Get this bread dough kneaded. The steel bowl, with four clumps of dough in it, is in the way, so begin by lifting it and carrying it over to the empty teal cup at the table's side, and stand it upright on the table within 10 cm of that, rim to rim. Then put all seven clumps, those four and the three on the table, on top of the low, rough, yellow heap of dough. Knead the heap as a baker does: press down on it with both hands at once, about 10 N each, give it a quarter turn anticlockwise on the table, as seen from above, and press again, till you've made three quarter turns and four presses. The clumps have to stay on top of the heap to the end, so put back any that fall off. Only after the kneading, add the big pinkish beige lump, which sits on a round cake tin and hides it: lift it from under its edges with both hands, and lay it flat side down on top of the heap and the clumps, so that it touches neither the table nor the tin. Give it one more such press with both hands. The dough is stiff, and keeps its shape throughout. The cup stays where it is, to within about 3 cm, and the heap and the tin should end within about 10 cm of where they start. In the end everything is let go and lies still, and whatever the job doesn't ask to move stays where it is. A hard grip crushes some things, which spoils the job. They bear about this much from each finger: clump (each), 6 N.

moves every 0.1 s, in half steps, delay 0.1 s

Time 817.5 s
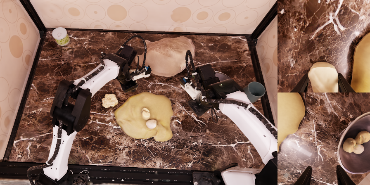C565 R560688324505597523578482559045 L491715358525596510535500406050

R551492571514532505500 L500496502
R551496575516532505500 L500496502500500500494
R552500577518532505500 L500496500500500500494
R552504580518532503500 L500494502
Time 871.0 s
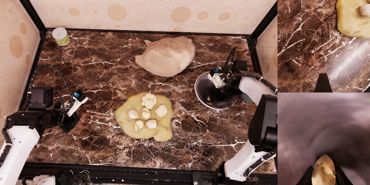C565 R581712340475596513595522522039 L441689313535586536571500430002

hold
hold
R500500500500500500494
R500500498500500500494
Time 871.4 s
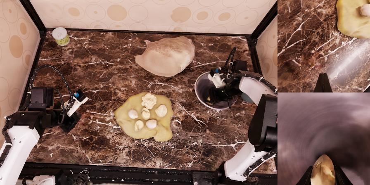C565 R582712340475596513595522522038 L441689313535586536571500430002

hold
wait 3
R504474498
R506450496
R509420487
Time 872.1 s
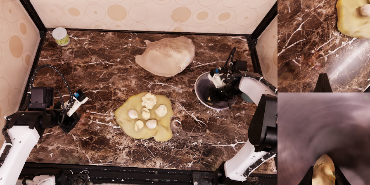C565 R582712339475596513595522522035 L441689313535586536571500430002

R508392477
R507376463
R506374449506498500500
R505410458
